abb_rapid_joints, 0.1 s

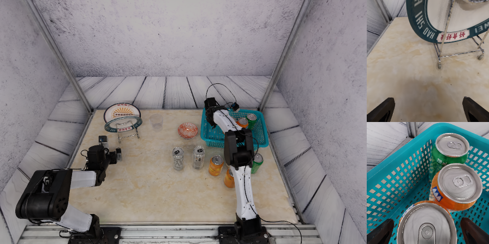R joints 11 137 118 -50 47 61, 547 -330 99, 37 -68 -64, -87 -49 2, 87. L joints 0 88 24 34 -7 0, 384 329 70, 86 12 -50, 11 -99 -6, 88. Camera -140 -64 884, 66 0 -75, 0 -100 -1
T_ROB_R: MoveAbsJ [10.9,137.5,118.3,-50.2,47.0,60.9], vmax, fine, tool0;
T_ROB_R: g_MoveTo 87.0;
T_ROB_L: MoveAbsJ [0.5,88.2,24.3,33.8,-6.7,-0.4], vmax, fine, tool0;
T_ROB_L: g_MoveTo 88.2;

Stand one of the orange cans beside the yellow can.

T_ROB_R: MoveAbsJ [10.9,137.2,117.8,-49.7,46.2,60.3], vmax, fine, tool0;
T_ROB_R: g_MoveTo 88.0;
